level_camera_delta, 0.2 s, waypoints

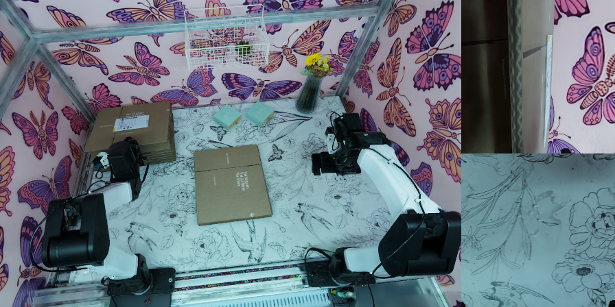R 302 728 390, -2 97 24, 100 1 3, 94. L -380 727 509, -31 33 89, -6 -94 33, 30. Camera 876, -2 85 53, 100 3 0

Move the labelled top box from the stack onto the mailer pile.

R500500500500500500501 L502528482462500493501
